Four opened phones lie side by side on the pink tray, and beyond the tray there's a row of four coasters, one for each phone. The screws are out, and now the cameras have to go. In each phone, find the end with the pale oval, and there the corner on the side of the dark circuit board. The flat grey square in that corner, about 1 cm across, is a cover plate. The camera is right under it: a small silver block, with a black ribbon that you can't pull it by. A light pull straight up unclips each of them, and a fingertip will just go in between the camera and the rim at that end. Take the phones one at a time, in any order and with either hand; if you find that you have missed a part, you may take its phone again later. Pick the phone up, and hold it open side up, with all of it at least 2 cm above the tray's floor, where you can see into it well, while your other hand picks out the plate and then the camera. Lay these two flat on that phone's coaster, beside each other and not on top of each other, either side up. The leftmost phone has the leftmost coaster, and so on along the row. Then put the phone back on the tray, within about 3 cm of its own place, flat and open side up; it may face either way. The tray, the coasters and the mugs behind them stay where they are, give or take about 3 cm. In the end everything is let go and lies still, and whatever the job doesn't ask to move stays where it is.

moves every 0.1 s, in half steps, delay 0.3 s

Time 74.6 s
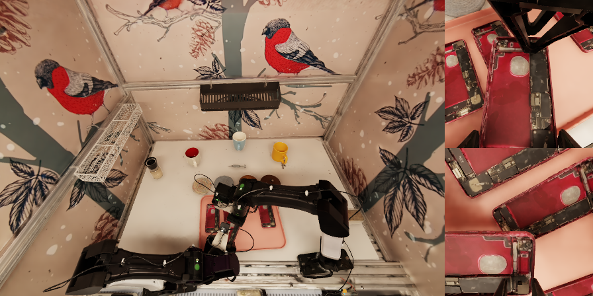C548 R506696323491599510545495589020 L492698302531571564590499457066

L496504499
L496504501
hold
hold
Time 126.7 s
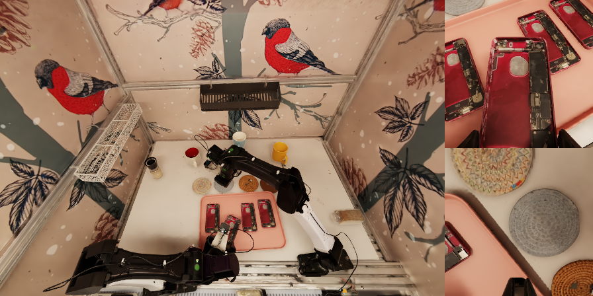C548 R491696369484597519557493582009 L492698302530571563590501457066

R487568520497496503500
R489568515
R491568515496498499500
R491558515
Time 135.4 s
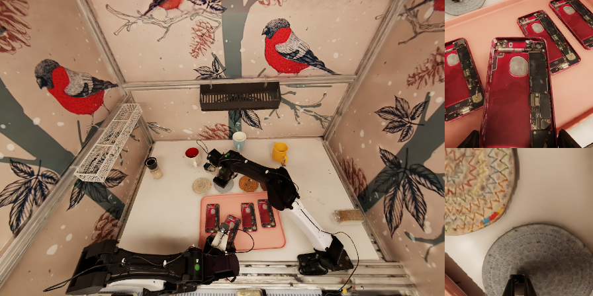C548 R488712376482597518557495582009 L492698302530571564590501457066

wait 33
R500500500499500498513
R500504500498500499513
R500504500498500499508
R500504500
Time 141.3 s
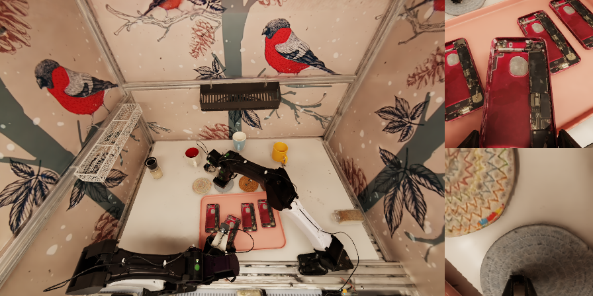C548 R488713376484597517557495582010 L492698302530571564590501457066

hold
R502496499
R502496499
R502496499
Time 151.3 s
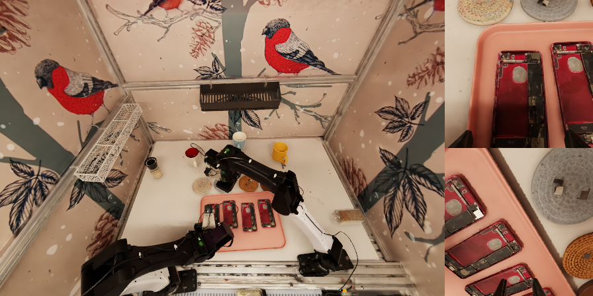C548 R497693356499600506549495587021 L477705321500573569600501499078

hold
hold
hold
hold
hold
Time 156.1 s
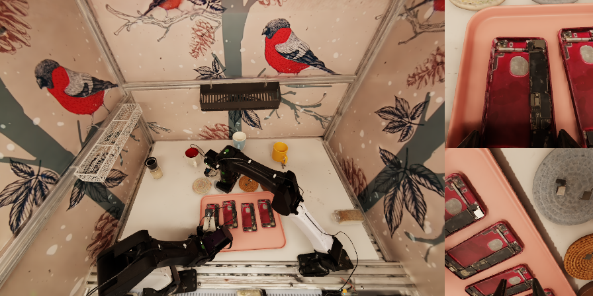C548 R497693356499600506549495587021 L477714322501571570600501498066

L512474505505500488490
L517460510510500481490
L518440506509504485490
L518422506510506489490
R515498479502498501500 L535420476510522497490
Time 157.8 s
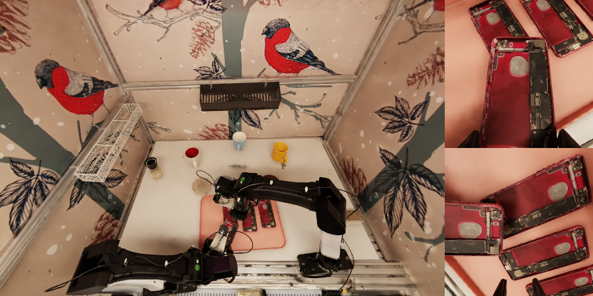C548 R508694326494599508538495592021 L489703300526576559589504455066

R493494504502504506500 L514472513510496489490
R493494504502504506500 L506484509506496492490
R495494503501504504500 L503492505
R495492503
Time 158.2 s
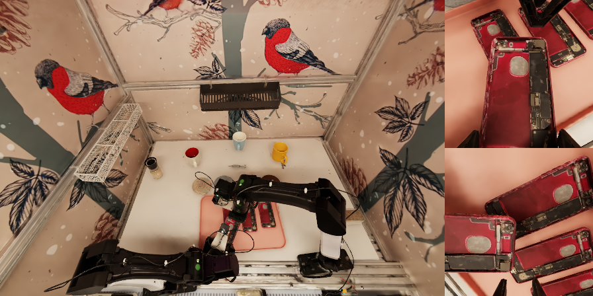C548 R507695325493599508539495592021 L491700301528573562590502456066

R497492503
R497492503
R497494503
R497494503
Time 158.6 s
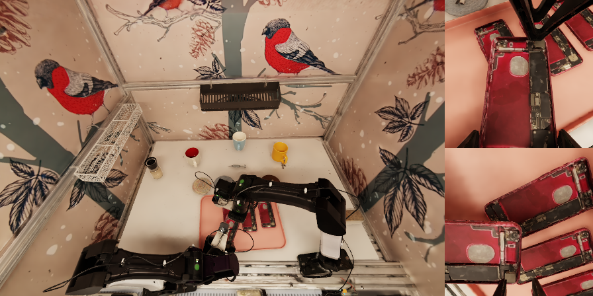C548 R507695326493599508540495591021 L491698302529571564591501458066

R497494503
R497496503
R499496502
R499496502
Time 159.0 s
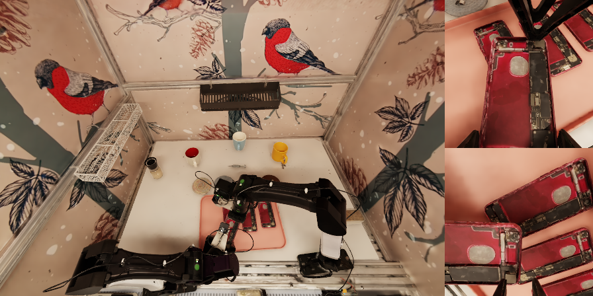C548 R507695326492599509541495591021 L492698302529571564591501458066

R499496502
R499498502
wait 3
R497502495500502500500
R496506491500504500500
R495508489500506500500
R495510487
R495512483
R500512485
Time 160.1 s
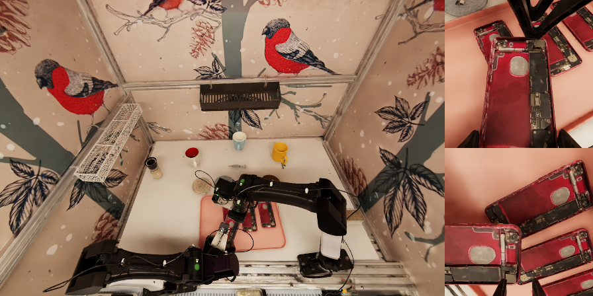C548 R506694326492599509542495591021 L492698302529571564591501458066

R503512489
R506512490
R506512490
R508512490
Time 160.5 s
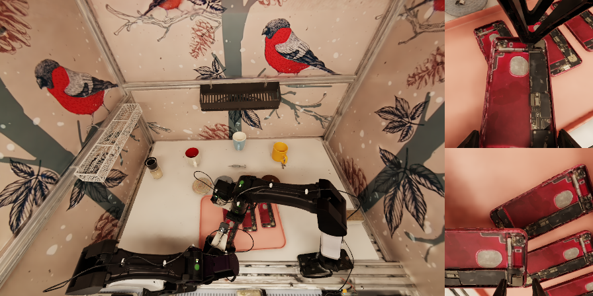C548 R505694325490599510543495590021 L492698302529571564591501458066

R508512490
R506512492
R503506495
R501504498
hold
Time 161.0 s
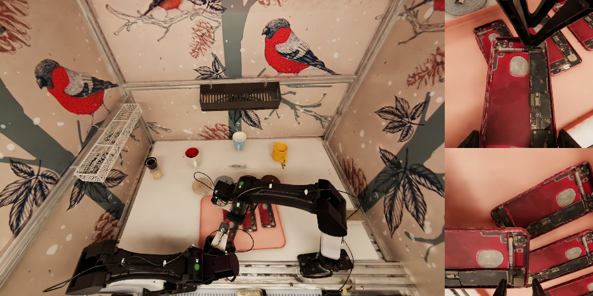C548 R505695324491599509543495590021 L492698302529571564591501458066

hold
hold
hold
hold
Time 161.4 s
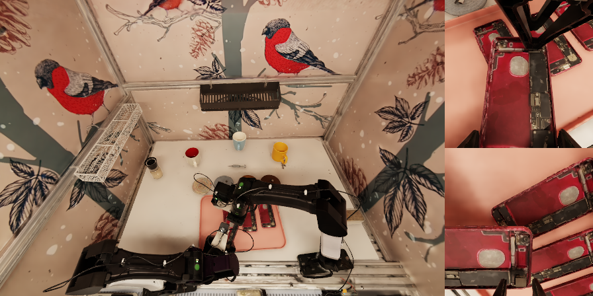C548 R506696323492599509543495590021 L492698302529571564591501458066

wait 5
R502502499500500500490
R502502499500500500490
R502504499499500498494
R500504500
R500510500499500496500
R502516499
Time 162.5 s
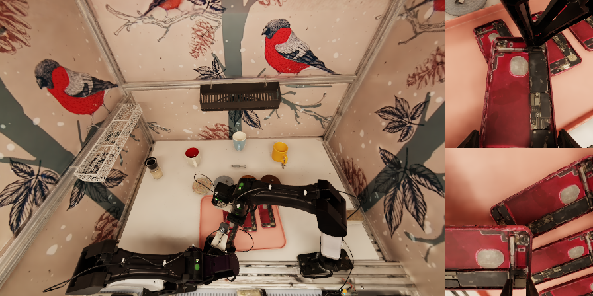C548 R506696323492599509543495590012 L492698302529571564591501458066

R502516499
R502516499
R500514500
R500512500
R500512500
R502512499
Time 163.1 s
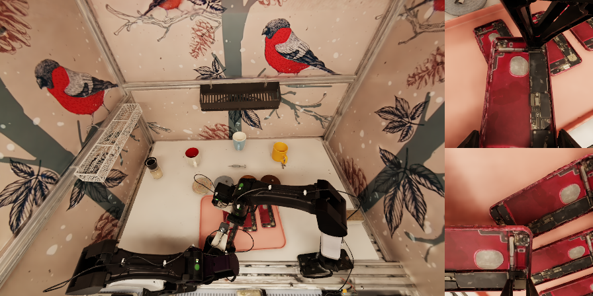C548 R506697323493599509543495590011 L492698302529571564591501458066

R502510499
R502506499
hold
hold
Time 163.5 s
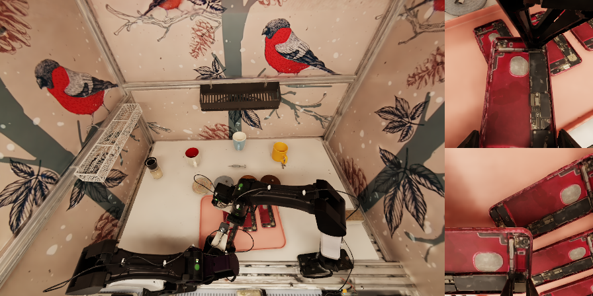C548 R506697323493599509543495590011 L492698302529571564591501458066

hold
R500502500499500498495
R500502500499500498495
R500500500499500498495
R499498502500500500495
R499496502500500500495
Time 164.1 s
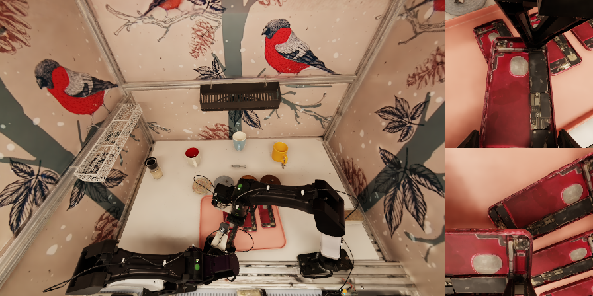C548 R506698323494599509543495590009 L492698302529571564591501458066

R499496502500500500508
R499496502
R499496502
R499496502
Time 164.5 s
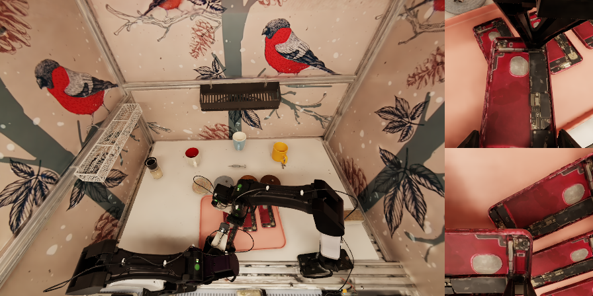C548 R506698323494599509543495590009 L491698302529572563591501458066

R499496502
R499496502
hold
hold
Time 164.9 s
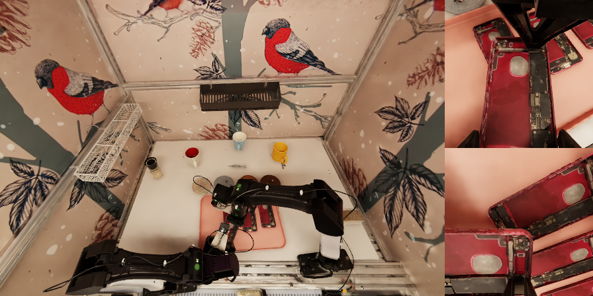C548 R506698323495599508543495590009 L491698302529572563591501458066

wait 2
R498492501
R498486501
R498474499
R498464499
R503450497
R509442496
R496450509501502502500
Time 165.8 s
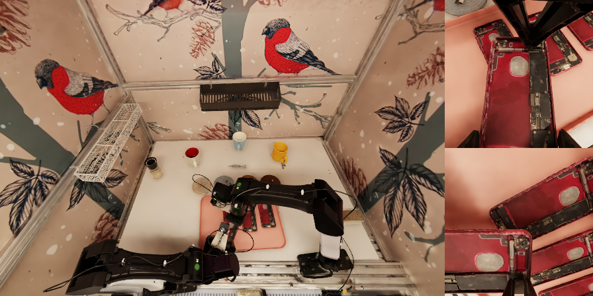C548 R505696324494599509543494590009 L492698302529571564591501458066

R486462524502504506500
R460486552505506511500
R440508573506506515500
R426526589508508516500
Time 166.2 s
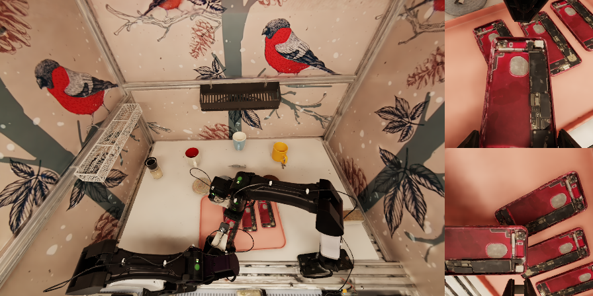C548 R503688325492599510543495590009 L492698302529571564591500458066

R415530596510506522500
R408526598513504526500
R404522601516504529500
R400522602516504529500
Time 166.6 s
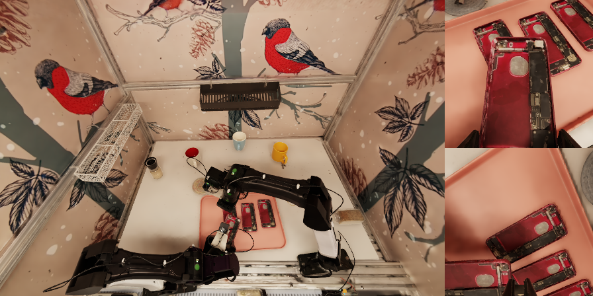C548 R494688336485598514548495587009 L492698302529571564591500458066

R400522602516504529500
R400528602516506529500
R402532600516506529500
R412540589515504527500
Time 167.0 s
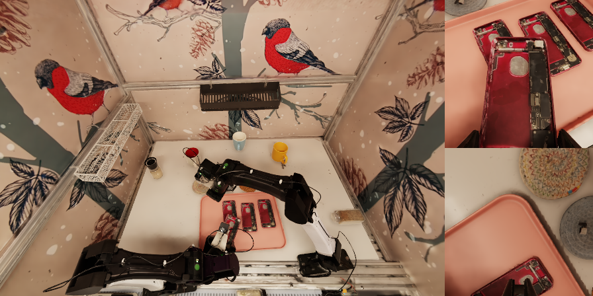C548 R480692352475594522553494585009 L492698302529571564591500458066

R420546581515504525500
R444546556512502522500
R459542540511502520500
R475536523507502513500
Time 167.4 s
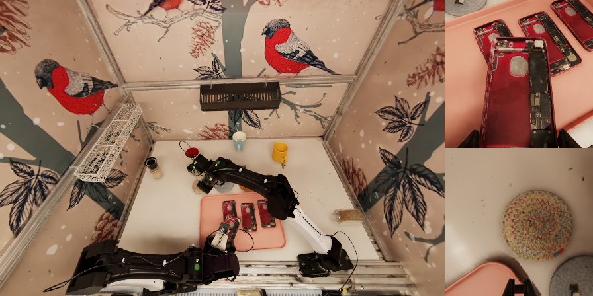C548 R466699367465589530557495582009 L492698302529571564591501458066

R481532515504500509500
R487526512502500506500
R494536508
R497540505
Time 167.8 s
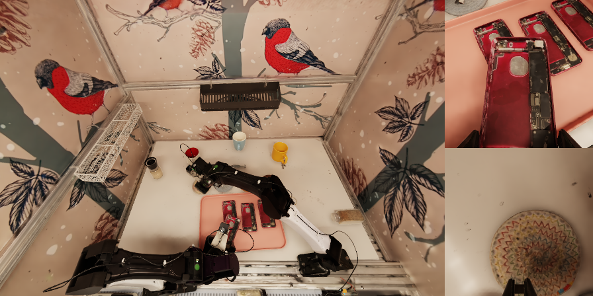C548 R462707371461586533558495581009 L492698302529571564591501458066

R499538504498500499500
R499530504
R497522505
R497514505
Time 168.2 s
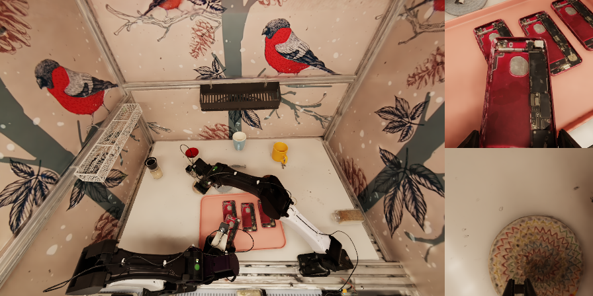C548 R461709372460585534558495581009 L492698302529571564591501458066

R496508507
R496506507
R496506507
R495506505
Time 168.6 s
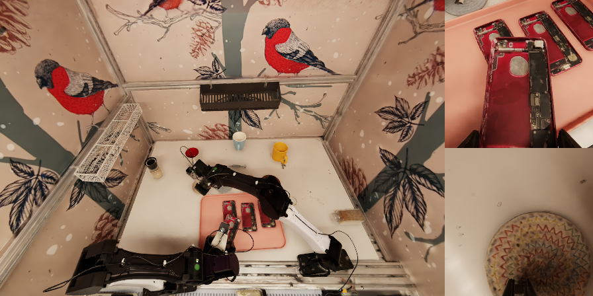C548 R461711371461586533558495581009 L492698302529571564591501458066

R495502505
R497500503
hold
hold
hold
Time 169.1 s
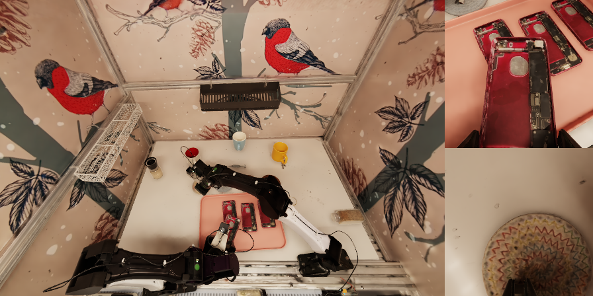C548 R461712372461586533558495581009 L492698302529571564591501458066

R501504498
R503504497
R504504499
R503504497
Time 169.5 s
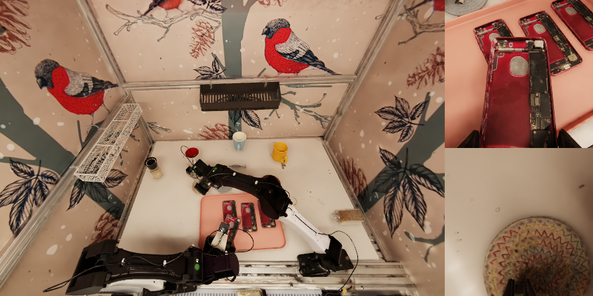C548 R460712373460585534558495581009 L492698302529571564591501458066

R501504498
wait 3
R502500499500500500514
R502500499500500500513
R502500499500500500508
R498494501
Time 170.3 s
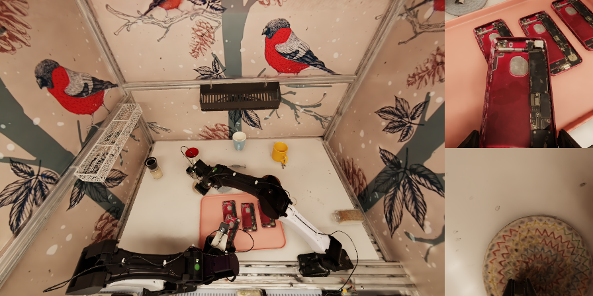C548 R460712372460585533558495581011 L492698302529571564591501458066

R499494502
R499494502
R497488503
R497482503503500503500
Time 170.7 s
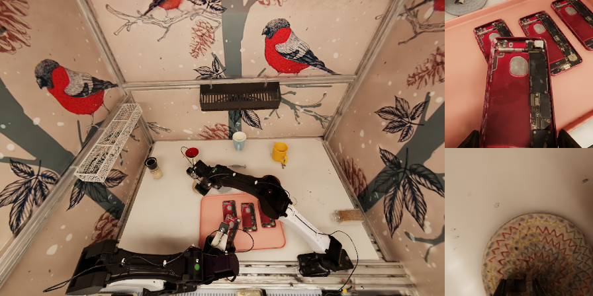C548 R461713372460586533558495581021 L492698302529571564591501458066

R495466503503500505500
R493450506506500509500
R500428500503500505500
R505406495501498502500
R536392472497496497500
R566390450494494491500
R600418422489490482500
R608428416489490480500
R610442414489488480500
R608454414489488480500
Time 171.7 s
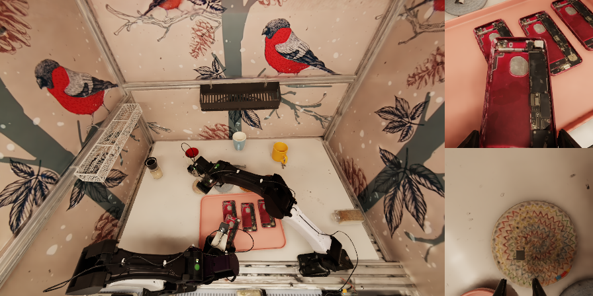C548 R467704368464588530557496582021 L492698302529571564591501458066

R609460412488488478500
R611462409488488478500
R608462406488488478500
R606464398488488476500
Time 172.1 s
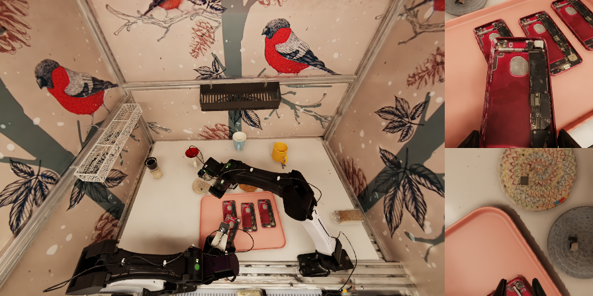C548 R485698356473594522553495585021 L492698302529571564591501458066

R585474391488486478500
R572484386488486478500
R542494400491490482500
R519500421494494485500
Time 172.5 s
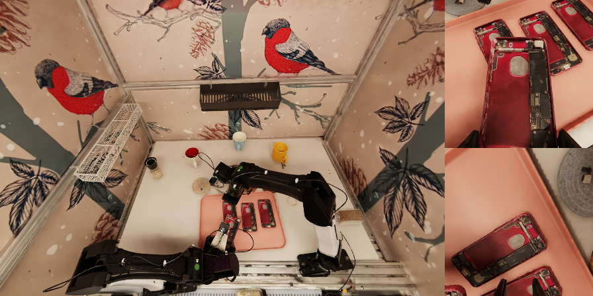C548 R501695343483597515549495587021 L492698302529571564591501458066

R504498445498500492500
R504498460500502494500
R507498469
R506494476
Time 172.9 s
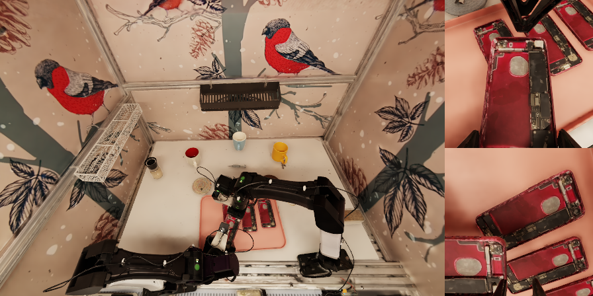C548 R505696329489599509542496590021 L492698302529571564591501458066

R506492484
R507492488
R508490492
R508490492
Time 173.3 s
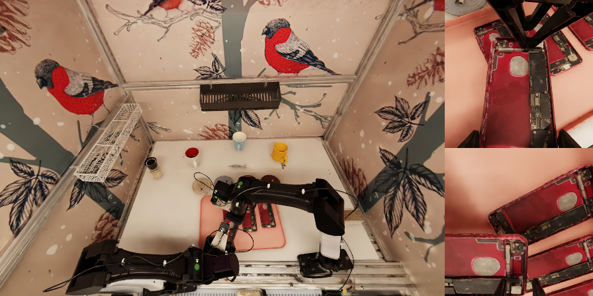C548 R505697325491599509543496590021 L492698302529571564591501458066

R508490492
R508490492
R508490492
R507492494
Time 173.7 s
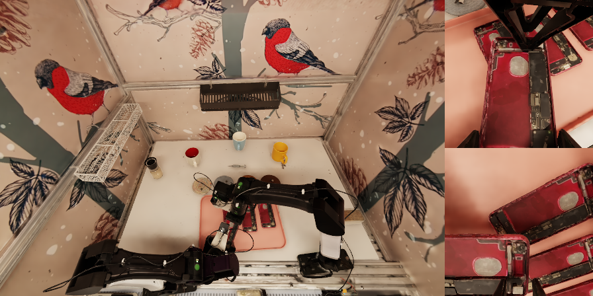C548 R505697325491599509543496590021 L492698302529571564591501458066

R508492498
R506492498
R504496499
hold
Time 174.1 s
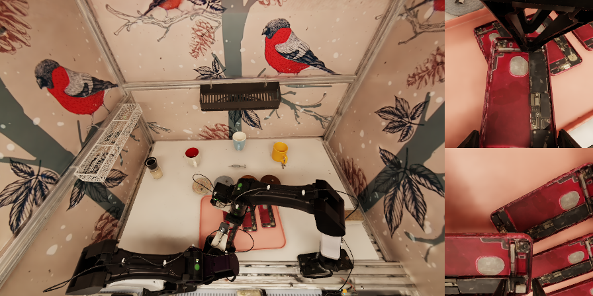C548 R505697324491599510543495590021 L492698302529571564591501458066

hold
hold
hold
hold
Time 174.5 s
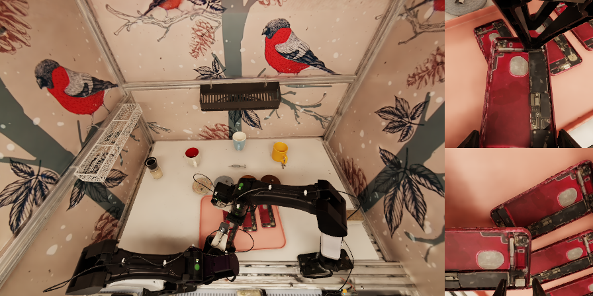C548 R505696324492599510543494590021 L492698302529571564591501458066

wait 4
R500502500498500501488
R502504499498500501488
R502506499498500499494
R502508499
R500514500497500497500
R502524499497500495500
